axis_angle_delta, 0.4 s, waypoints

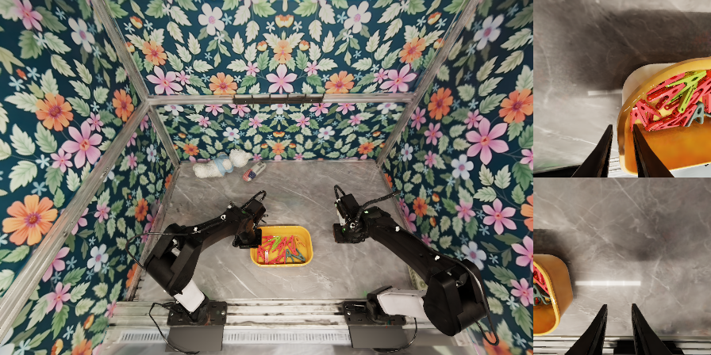R 238 -228 106, 19 0 -98, 0 -100 0, 31. L 227 123 55, -1 -12 -99, -1 -99 12, 25. Camera -109 54 904, 63 1 -77, 0 -100 -1

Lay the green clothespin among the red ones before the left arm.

right gripper: 3.0
left position: -0.4 -0.9 4.0; rotation: 0.56 -0.82 -0.03 0.9; gripper: 2.6
